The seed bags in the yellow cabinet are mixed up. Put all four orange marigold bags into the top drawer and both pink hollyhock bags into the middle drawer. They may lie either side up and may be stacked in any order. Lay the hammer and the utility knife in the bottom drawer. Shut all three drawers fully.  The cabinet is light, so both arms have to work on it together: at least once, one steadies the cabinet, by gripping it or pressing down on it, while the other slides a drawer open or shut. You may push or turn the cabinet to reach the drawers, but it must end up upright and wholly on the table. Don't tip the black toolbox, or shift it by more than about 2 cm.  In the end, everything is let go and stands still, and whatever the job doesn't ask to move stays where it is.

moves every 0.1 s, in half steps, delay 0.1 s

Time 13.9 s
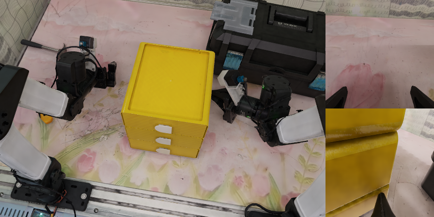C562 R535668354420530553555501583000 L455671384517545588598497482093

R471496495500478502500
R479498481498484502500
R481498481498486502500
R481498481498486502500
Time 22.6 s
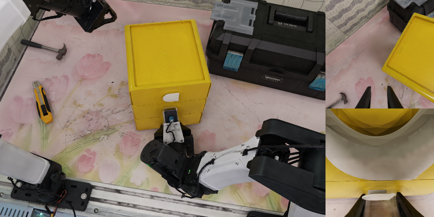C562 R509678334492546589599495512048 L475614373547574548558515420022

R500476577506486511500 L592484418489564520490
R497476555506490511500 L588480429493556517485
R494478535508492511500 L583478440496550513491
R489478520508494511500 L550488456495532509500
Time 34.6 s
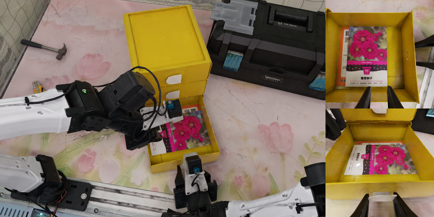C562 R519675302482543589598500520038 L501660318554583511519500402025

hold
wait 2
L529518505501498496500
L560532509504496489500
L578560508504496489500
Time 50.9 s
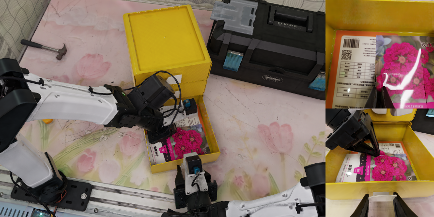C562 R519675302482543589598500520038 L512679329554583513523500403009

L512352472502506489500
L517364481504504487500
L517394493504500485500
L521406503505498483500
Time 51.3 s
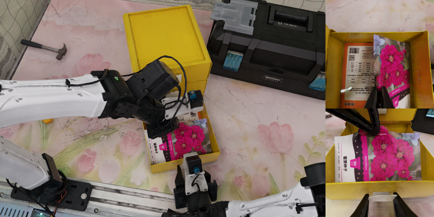C562 R519675302482543589598500520038 L513662325553584510519500402009

L517414505505496483500
L517412507507496481500
L515390506507496481500
L513368504507496483500
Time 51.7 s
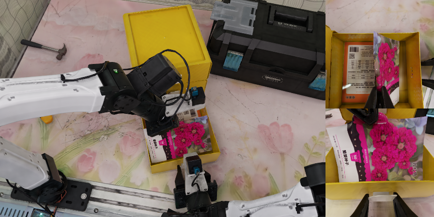C562 R519675302482543589598500520038 L512657324550586508518499402009

L515346506509498480500
L517340507509498478500
L524344508510498474500
L528350510510498474500
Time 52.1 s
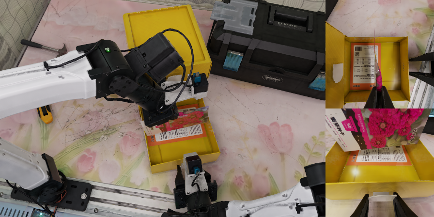C562 R519675302482543589598500520038 L511642323548587507518498402009

L505370507514500475500
L483388505518500475500
L441418501521502478500
L413424500526502475500
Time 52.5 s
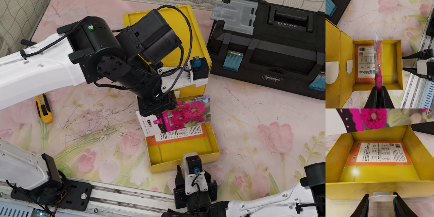C562 R519675302482543589598500520038 L508631323548587508517500402009

L392436499528504475500
L390448496529506477500
L398456494529512479500
L405460491529516479500
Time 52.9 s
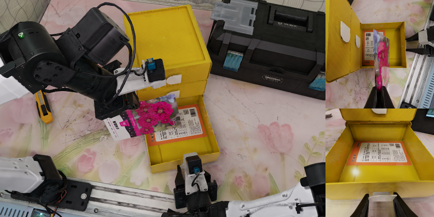C562 R519675302482543589598500520038 L487627321548586515518507402009

L417466499527520479500
L426470508525522478500
L435476527527520479500
L440478540531520479500
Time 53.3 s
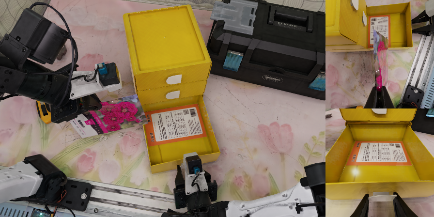C562 R519675302482543589598500520038 L467628321548585520519512402009

L458508553525516480500
L472538565519510481500
L497574571514512484500
L508586586516510483500
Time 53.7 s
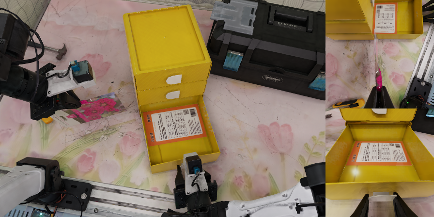C562 R519675302482543589598500520038 L456634325549585518522508403009

L507566608524508484500
L503542629530504487500
L496518649539502488500
L494510653541502489500
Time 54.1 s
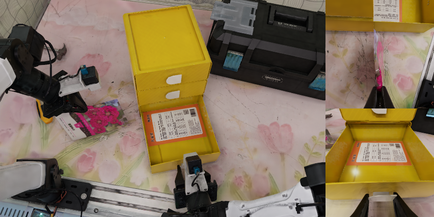C562 R519675302482543589598500520038 L454653332551586504520493402009

L491508655541500491500
L490508662543500491500
L489514656543500491500
L489520648543500491500
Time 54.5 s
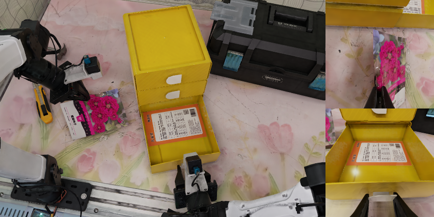C562 R519675302482543589598500520038 L452662346552585503519492402009

L493524631541500493500
L495526622541500493500
L496526602537498492500
L498526587533498493500
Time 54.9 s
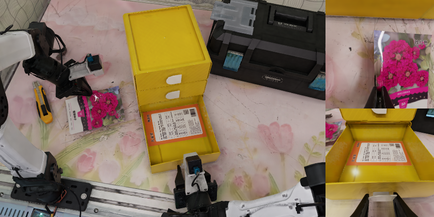C562 R519675302482543589598500520038 L450674356552585504519493402009

L500506573531498493500
L504488562531498491500
L505476558531498491500
L505474556529498491500
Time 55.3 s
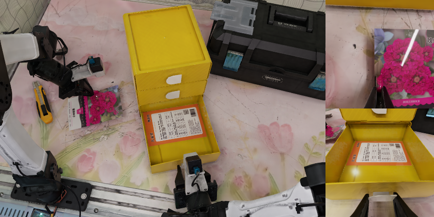C562 R519675302482543589598500520038 L449680360552585505519494402009

L505474554529498493517
L505474554529498493517
L504474548525498494511
L502478540521498495500
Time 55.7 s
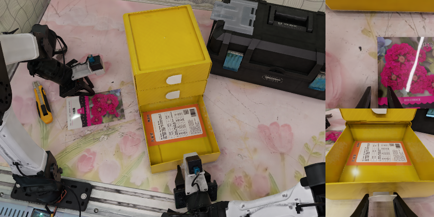C562 R519675302482543589598500520038 L449680363554584509519498402025

L501480530516498497500
L500482522512500500500
L498486514508500501500
L499492508
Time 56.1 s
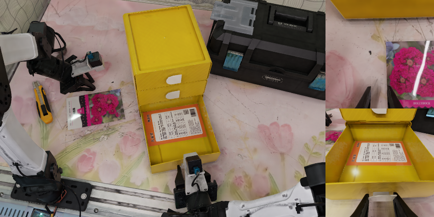C562 R519675302482543589598500520038 L449678366556582515520504402025

L499496504
hold
hold
hold
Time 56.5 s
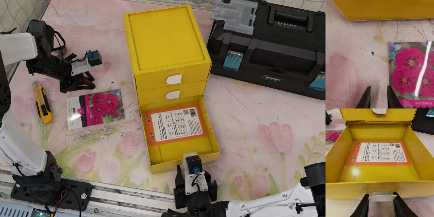C562 R519675302482543589598500520038 L449677367556582516520506402025

hold
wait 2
L501472494496500501500
L500442488494500501500
L510426462496494501500
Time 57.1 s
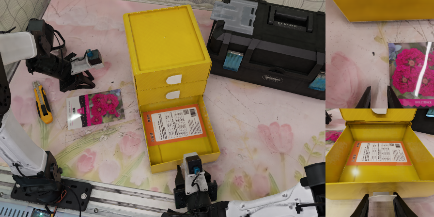C562 R519675302482543589598500520038 L449675368556582516520506402025

L522428434498490502500
L537456391494486503500
L545484365489486506500
L543506355485482507500
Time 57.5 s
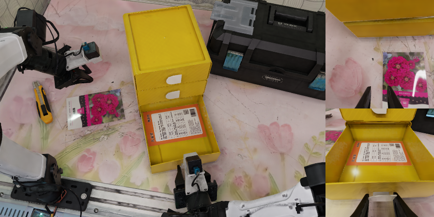C562 R519675302482543589598500520038 L453660360555580525523514404025

L536510360485478508500
L532508373489472510500
L530506382494468511500
L552504398493472505500
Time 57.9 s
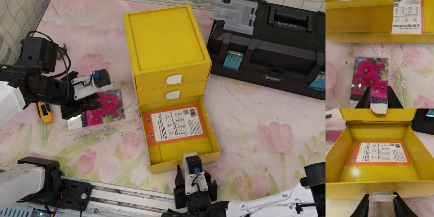C562 R519675302482543589598500520038 L462656337553580528526516405025

L571504414490476502500
L599510446484486499500
L616520477479490497500
L627518508481490497500
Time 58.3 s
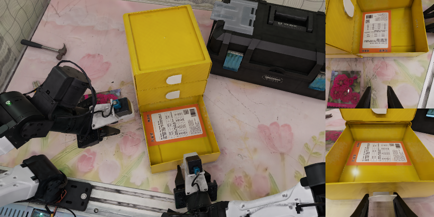C562 R519675302482543589598500520038 L477654318556580522520512403025

L639508520487494494500
L631494521492498491500
L614494518497500492500
L574492518501498492500
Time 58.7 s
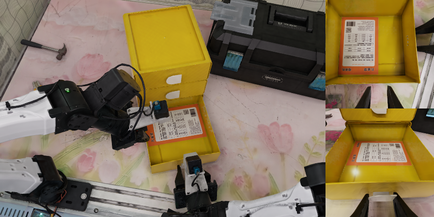C562 R519675302482543589598500520038 L493659317552585510518500402025

L545496513503496493500
L520498511505494495500
L516498510505496495500
L516498510506498497500
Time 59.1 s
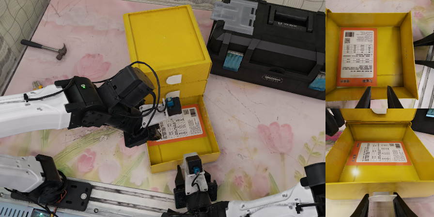C562 R519675302482543589598500520038 L501659318554584508518498402025

L514500510506498497500
L512502510
L508502509
L503504506
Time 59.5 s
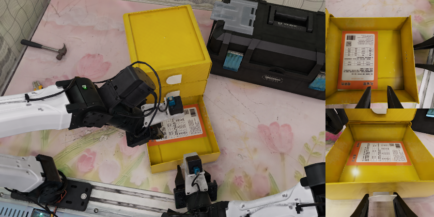C562 R519675302482543589598500520038 L502658319555583510518500402025

hold
hold
hold
hold
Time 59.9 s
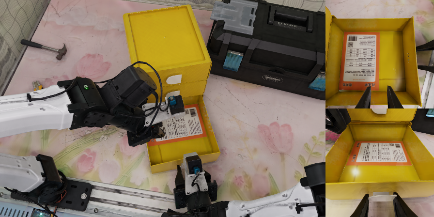C562 R519675302482543589598500520038 L503658319555582511519501402025

hold
L524520512501502496500
L549538525505502491500
L557566529503502493506
L553580528503504493506
L537572516501504496500
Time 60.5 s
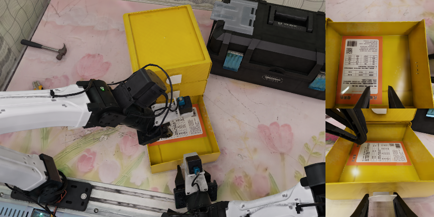C562 R519675302482543589598500520038 L509666323555582512519501402029

L526556510501504496500
L519540505501504494500
L516538501501504496500
L507546495
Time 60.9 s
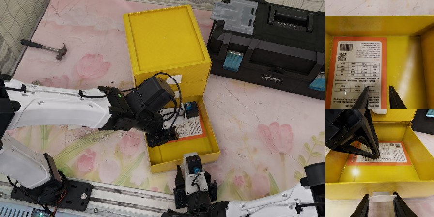C562 R519675302482543589598500520038 L513674325555582512519501402030

L500554490496504503500
L496540490
L497524492
L497510492
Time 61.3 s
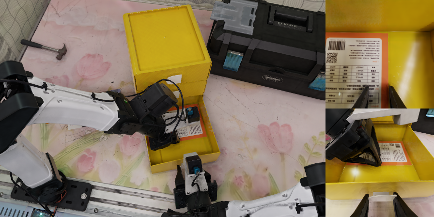C562 R519675302482543589598500520038 L514681325555583511519501402030

L492510491
L490512489
L492512489
L492510491
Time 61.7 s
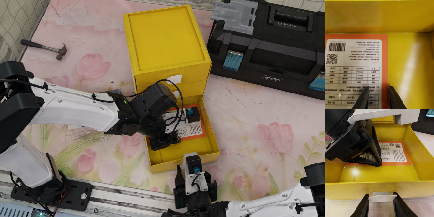C562 R519675302482543589598500520038 L514681325556582512519501402030

L492508491
L492508491
L492508491
L493508493
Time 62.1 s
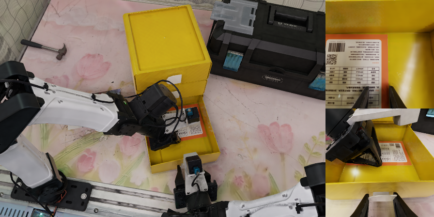C562 R519675302482543589598500520038 L514681325556582512518502402030

L493508493
L493506493
L493506493
L493508493
L493506495
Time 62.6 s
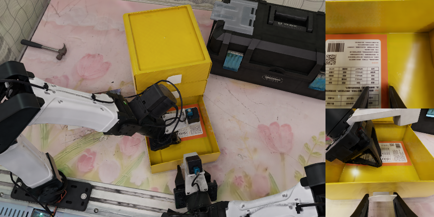C562 R519675302482543589598500520038 L514681325557582511518501402031

L493506495
L493506497
L493506497
L495504497498500502495
L493506497499500504495
L495506497499500504493
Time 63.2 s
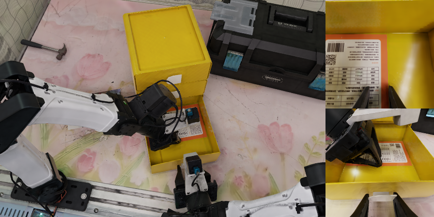C562 R519675302482543589598500520038 L514681325557582511518501402029

L495506497499500504493
L493506497501500504493
L494506501501498504493
L494506503503498504493
